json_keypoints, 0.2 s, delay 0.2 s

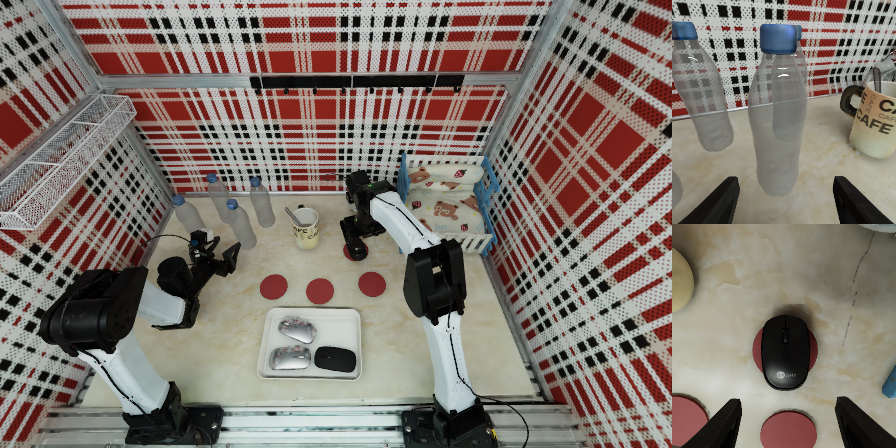R 477 -121 101, 24 8 -97, 32 -95 0, 64. L 432 272 118, 94 -33 -11, -33 -94 2, 65. Camera -49 -60 796, 64 1 -77, 1 -100 0
{"right": {"points": [447.6, -130.3, 217.4, 463.6, -81.1, 101.2, 490.2, -161.1, 101.6]}, "left": {"points": [319.2, 311.7, 131.2, 417.8, 232.2, 119.2, 445.6, 312.2, 117.2]}}

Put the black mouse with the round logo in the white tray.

{"right": {"points": [447.8, -130.2, 217.5, 463.8, -81.0, 101.3, 490.4, -161.0, 101.7]}, "left": {"points": [321.6, 314.8, 137.6, 422.2, 237.1, 130.8, 448.7, 317.8, 131.1]}}
